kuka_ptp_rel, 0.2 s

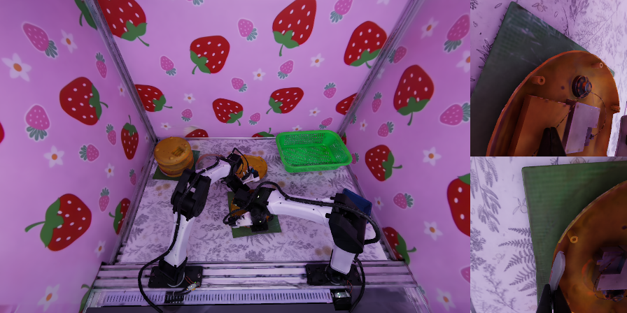R joints 61 106 77 -61 0 -36, 175 -14 62, 2 1 -100, 99 10 2, 3. L joints -28 127 94 -55 41 29, 318 9 39, -30 -58 -76, -75 -34 56, 0. Camera -118 77 874, 64 -1 -77, -1 -100 0

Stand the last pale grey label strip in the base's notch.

R: GRIP(0.0)
